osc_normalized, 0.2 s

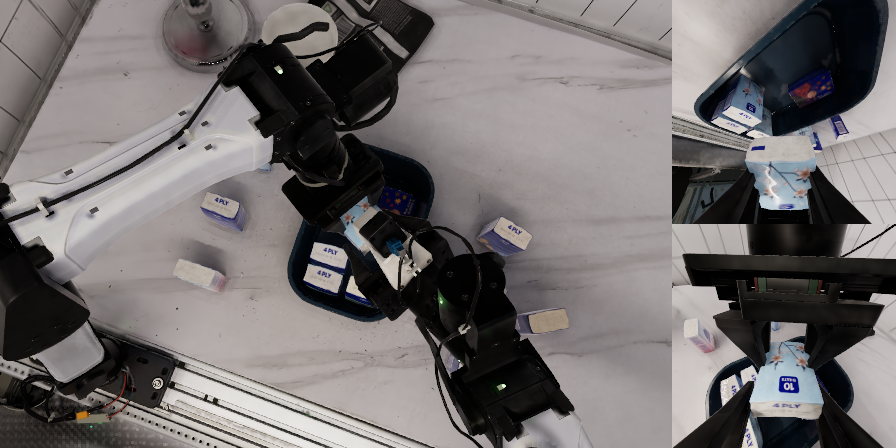R 271 1 153, 46 76 -47, 88 -47 10, 57. L 291 28 149, -16 -42 -89, 85 -52 10, 42. Camera 145 0 751, 20 7 -98, 34 -94 0

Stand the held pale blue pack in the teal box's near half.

[-0.003, -0.010, 0.000, 0.004, -0.006, 0.000, 0.21, -0.002, 0.001, -0.001, 0.000, 0.000, 0.000, 0.20]
